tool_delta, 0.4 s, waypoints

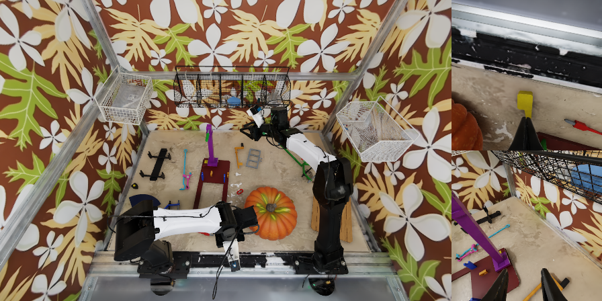R 90 636 644, -80 38 46, 54 14 83, 35. L 22 803 184, 10 99 -8, -98 9 -19, 0. Camera 881, 0 78 63, 100 0 0

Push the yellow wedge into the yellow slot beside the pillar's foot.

R500500500500500500501 L490494516490490503500
